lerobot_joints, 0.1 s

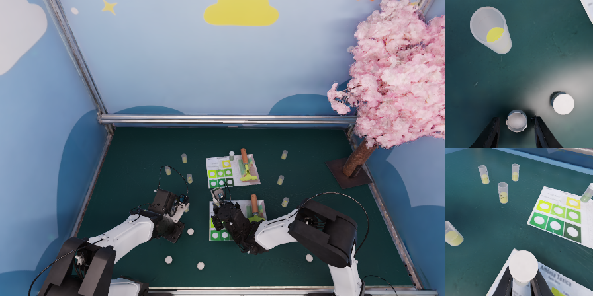R joints 60 117 51 35 28 11, 317 70 45, 79 40 -46, 48 -88 6, 19. L joints -17 76 30 -23 4 11, 236 219 16, 31 -17 -94, -49 -87 0, 38. Camera -129 64 895, 65 -1 -76, 0 -100 1
{"right_j1.pos": 59.8, "right_j2.pos": 116.5, "right_j3.pos": 51.2, "right_j4.pos": 34.7, "right_j5.pos": 28.1, "right_j6.pos": 11.2, "right_grip.pos": 20, "left_j1.pos": -16.7, "left_j2.pos": 75.8, "left_j3.pos": 29.6, "left_j4.pos": -23.5, "left_j5.pos": 4.4, "left_j6.pos": 11.5, "left_grip.pos": 40}

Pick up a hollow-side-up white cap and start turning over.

{"right_j1.pos": 58.7, "right_j2.pos": 122.2, "right_j3.pos": 53.3, "right_j4.pos": 43.3, "right_j5.pos": 25.9, "right_j6.pos": 12.0, "right_grip.pos": 7, "left_j1.pos": -16.7, "left_j2.pos": 75.8, "left_j3.pos": 29.6, "left_j4.pos": -23.5, "left_j5.pos": 4.4, "left_j6.pos": 11.5, "left_grip.pos": 40}
